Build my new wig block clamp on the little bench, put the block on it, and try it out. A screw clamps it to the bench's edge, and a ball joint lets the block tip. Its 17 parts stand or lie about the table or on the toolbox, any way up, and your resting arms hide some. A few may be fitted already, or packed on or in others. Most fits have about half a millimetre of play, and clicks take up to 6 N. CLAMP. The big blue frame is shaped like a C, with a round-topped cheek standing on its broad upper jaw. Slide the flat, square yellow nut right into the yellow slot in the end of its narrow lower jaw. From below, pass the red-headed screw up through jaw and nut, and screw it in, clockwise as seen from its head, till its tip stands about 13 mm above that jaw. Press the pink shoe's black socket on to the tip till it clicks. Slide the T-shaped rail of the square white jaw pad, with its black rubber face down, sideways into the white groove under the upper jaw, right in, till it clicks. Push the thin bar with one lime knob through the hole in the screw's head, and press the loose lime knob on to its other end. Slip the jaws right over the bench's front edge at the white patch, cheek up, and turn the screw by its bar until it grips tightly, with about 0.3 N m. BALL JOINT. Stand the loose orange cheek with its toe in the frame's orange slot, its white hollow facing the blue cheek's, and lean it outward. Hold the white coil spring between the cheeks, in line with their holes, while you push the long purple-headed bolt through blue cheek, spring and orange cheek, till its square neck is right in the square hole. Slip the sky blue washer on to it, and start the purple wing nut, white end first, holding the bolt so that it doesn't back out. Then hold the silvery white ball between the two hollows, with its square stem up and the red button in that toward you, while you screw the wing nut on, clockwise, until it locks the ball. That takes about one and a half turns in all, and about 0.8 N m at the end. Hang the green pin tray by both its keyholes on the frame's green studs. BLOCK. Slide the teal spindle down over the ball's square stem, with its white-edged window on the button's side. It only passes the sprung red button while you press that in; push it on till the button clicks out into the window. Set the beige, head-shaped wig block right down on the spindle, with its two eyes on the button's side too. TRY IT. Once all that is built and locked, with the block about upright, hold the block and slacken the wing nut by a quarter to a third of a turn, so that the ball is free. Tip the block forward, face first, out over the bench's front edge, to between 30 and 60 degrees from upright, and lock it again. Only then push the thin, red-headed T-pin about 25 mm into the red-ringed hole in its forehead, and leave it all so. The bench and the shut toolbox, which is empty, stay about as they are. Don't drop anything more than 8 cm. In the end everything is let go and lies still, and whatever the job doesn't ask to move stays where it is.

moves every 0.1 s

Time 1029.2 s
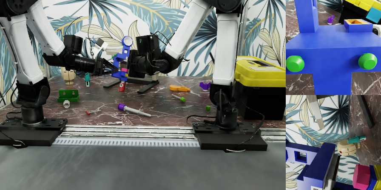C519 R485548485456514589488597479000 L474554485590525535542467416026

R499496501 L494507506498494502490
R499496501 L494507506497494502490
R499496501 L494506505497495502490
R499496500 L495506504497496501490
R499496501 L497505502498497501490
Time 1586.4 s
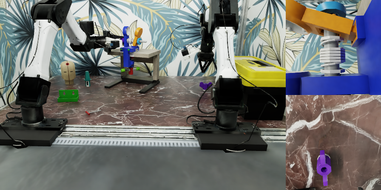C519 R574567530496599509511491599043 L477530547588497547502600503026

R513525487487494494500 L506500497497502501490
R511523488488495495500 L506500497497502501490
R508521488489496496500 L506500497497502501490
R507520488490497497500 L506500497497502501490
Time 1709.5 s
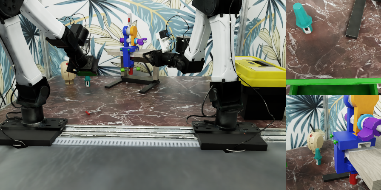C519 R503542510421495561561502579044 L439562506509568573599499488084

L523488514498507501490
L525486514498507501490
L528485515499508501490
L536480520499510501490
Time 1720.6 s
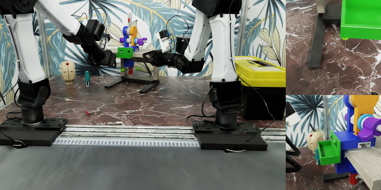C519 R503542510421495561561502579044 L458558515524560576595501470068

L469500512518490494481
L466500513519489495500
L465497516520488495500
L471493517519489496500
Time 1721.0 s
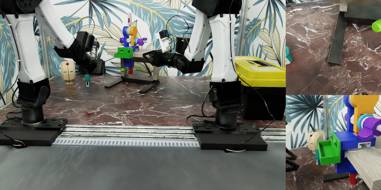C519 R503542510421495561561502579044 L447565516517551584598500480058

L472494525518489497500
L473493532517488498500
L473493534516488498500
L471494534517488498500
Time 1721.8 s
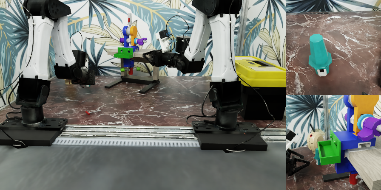C519 R503542510421495561561502579044 L431576529500536593600500500058

L485494523518493498500
R511490497501499501500 L490491514512495499500
R522479495501499502500 L495482510509497500500
R523476494501499503500 L497483509506498500500
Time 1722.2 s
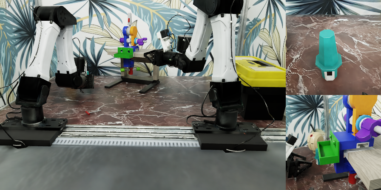C519 R506540510421495561561502579044 L428580533496529596600499504058

R528467496502501504500 L497488508504498500500
R526467496501502504500 L497489507504498500500
R521478497499501503500 L497489507504498500500
R508477507499502503500 L497489507503498500500
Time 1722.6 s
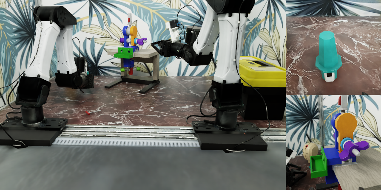C519 R513530510423489563563501578044 L428580533497529596600499504058

R496476516499501503500 L497489507503498500500
R494477518499502503500 L497489507503498500500
R489473519500501503500 L497491505503498500500
R486477519499501503500 L497493503
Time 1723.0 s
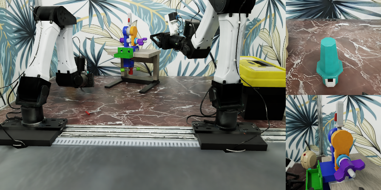C519 R510521515423486562563500578044 L427579534495527596600499505058

R485477521499502503500 L498495502
R491486517499502502500 L499495502
R493490514498502502500 L500495501
R494491512498502502500 L500496501
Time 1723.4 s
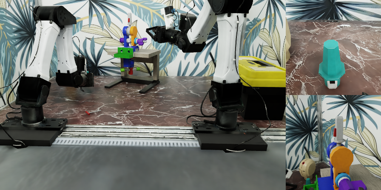C519 R506515519423483562563500578044 L427578535494527596600499506058

R493488511499502502500 L501497500
R493487509
R495490509499502502500
R496493509
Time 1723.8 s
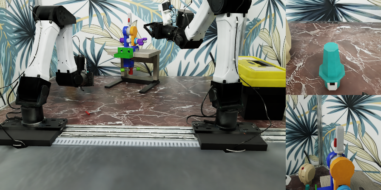C519 R504511521423482561563499578044 L427577535494526596600499506058

R497494509499501502500
R497494508
R497493507
R497493506
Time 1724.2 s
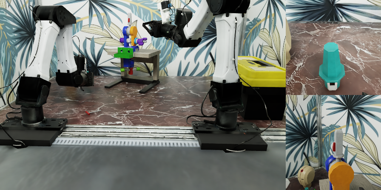C519 R503509523423481561563499578044 L427577535494526596600499506058

R498495505
R499498504
R500500504
R500500503
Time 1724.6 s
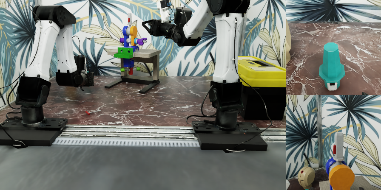C519 R502508523423481561562499578044 L427577535494526596600499506058

R500499503
R500499503
R501499503
R501499502
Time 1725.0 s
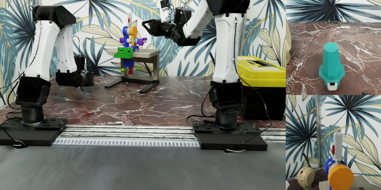C519 R502508524424481562563500578044 L427577535494526596600499506058

hold
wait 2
L499504510
L499508518499500501500
L499510524
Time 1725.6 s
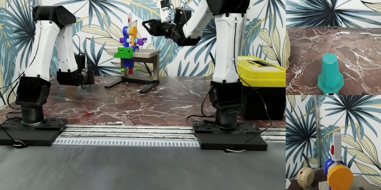C519 R502508524424481562563501577044 L427575537494524597600498506058

L498519521496500502500
L498527512493500502500
L498527509493501502500
L499523508494501501500
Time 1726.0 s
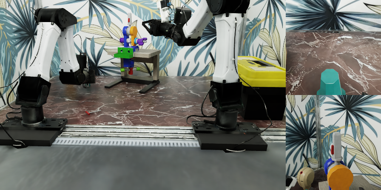C519 R502508524424481562563501577044 L426576544493523597600499507058

L498520509496501501500
L499519509496501500500
L499520507496501500500
L500519507496501500500
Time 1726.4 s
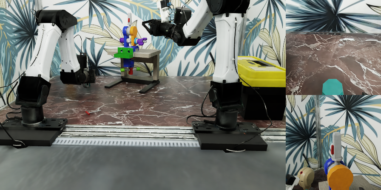C519 R502508524424481562563501577044 L426576546492522597600499508058

L500519506496501500500
L500519504496501500500
L500520502495501501500
L499520500495501501500
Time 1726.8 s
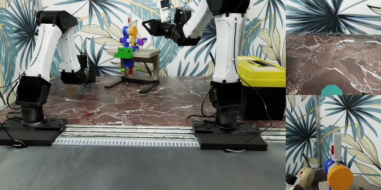C519 R502508524424481562563501577044 L426576548492522597600499508058

L499520500495501501500
L499519500495501500500
L500519500495501500500
L500517500496501500500
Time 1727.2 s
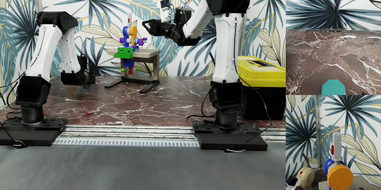C519 R502508524424481562563501577044 L425579548492524597600500508058

L501510500
L501503500
hold
L500498501
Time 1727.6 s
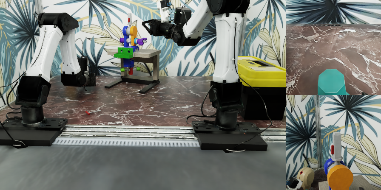C519 R502508524424481562563501577044 L426581547493526596600500508058

L500498501
L500498501
hold
L500498500
L499497500
L500497500
L500497500
L500497500
L500497500
L500497500
L500497500
L500497500
L500497500
L500497500
L500497500
L500497500
L500498500
L500497500
L500497500501500500460
L500497500501500500460
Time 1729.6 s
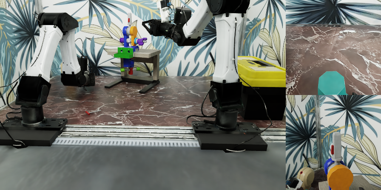C519 R502508524424481562563501577044 L426581548493526596600500507037

L500498500501500500461
L500498500500500500465
L500498500500500500465
L500498500500500500465
